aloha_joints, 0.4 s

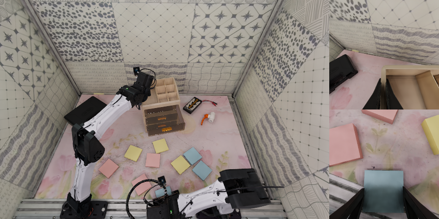R joints 99 86 37 -35 30 77, 47 -64 17, 47 16 -87, 32 -95 0, 74. L joints -34 125 129 -44 -40 -27, 531 80 273, 83 20 -52, 22 -97 -1, 10. Camera -114 -55 872, 64 0 -77, 0 -100 1
[-0.594, 2.178, 2.245, -0.773, -0.698, -0.476, 0.10, 1.722, 1.497, 0.650, -0.609, 0.522, 1.349, 0.80]

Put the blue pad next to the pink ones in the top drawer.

[-0.600, 2.176, 2.245, -0.774, -0.697, -0.475, 0.04, 1.719, 1.438, 0.717, -0.766, 0.526, 1.338, 0.36]
